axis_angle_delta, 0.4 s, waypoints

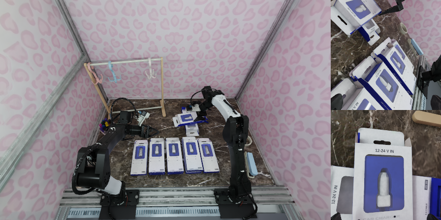R 487 -143 104, 11 48 -87, 96 18 21, 97. L 309 131 173, 16 -91 -38, -57 -40 72, 98. Camera -119 65 876, 64 -1 -77, -1 -100 0

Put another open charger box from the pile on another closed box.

right position: 0.0 0.0 0.0; rotation: -0.54 0.37 0.76 0.3; gripper: 9.8
left position: 0.2 -0.3 1.5; rotation: -0.54 -0.71 -0.45 5.7; gripper: 9.8
